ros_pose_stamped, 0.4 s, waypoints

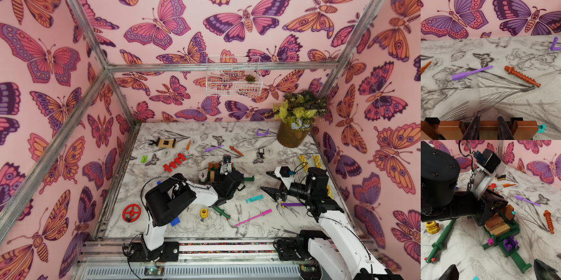R 227 -166 180, 48 83 -28, 87 -50 1, 70. L 355 0 103, 95 -2 -31, -3 -100 -5, 20. Camera -120 61 885, 63 1 -78, -1 -100 -2
right_pose: {position: {x: 0.2266, y: -0.1664, z: 0.1797}, orientation: {x: -0.692, y: -0.403, z: -0.519, w: 0.299}}
right_gripper: {position: 0.0696}
left_pose: {position: {x: 0.3545, y: 0.0001, z: 0.1034}, orientation: {x: -0.809, y: 0.028, z: -0.587, w: 0.009}}
left_gripper: {position: 0.0201}

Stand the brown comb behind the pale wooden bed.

right_pose: {position: {x: 0.2266, y: -0.1663, z: 0.1797}, orientation: {x: -0.692, y: -0.403, z: -0.519, w: 0.299}}
right_gripper: {position: 0.0693}
left_pose: {position: {x: 0.3571, y: -0.0060, z: 0.1120}, orientation: {x: -0.792, y: 0.011, z: -0.610, w: -0.011}}
left_gripper: {position: 0.0000}
